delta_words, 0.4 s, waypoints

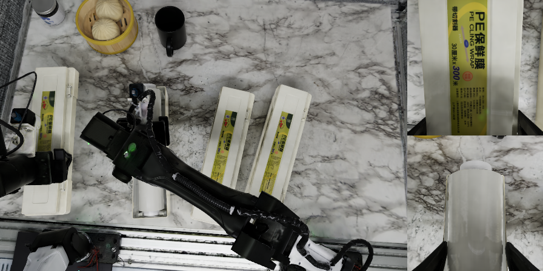R -139 692 182, -1 82 57, 100 -1 3, 67. L -345 631 80, -1 94 33, 100 0 3, 83. Camera 780, 0 98 21, 100 0 0

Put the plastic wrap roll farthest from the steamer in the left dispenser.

R left 2 up 2 near 11 ccw 1 close 23 L right 0 tipaway 0 close 13
